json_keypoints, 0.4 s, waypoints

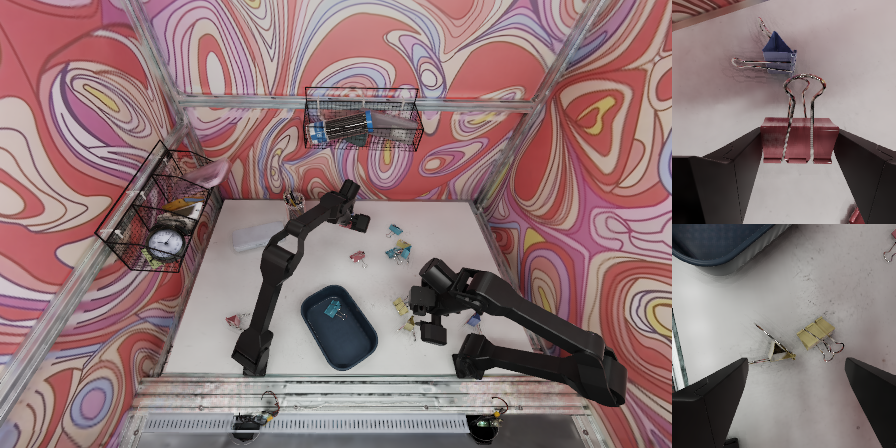R 112 -158 138, 21 30 -93, 97 -17 17, 71. L 482 39 78, 47 -18 -87, -35 -94 0, 46. Camera -206 81 883, 64 0 -76, 1 -100 1
{"right": {"points": [85.9, -193.5, 249.4, 67.4, -149.9, 130.2, 155.6, -165.3, 145.5]}, "left": {"points": [426.0, 60.4, 182.3, 470.5, 8.5, 78.3, 493.6, 69.9, 78.3]}}

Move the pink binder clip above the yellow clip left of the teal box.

{"right": {"points": [85.9, -193.4, 249.6, 67.5, -149.7, 130.4, 155.6, -165.2, 145.7]}, "left": {"points": [385.1, 86.9, 248.3, 434.4, 65.0, 140.6, 437.3, 84.8, 139.8]}}
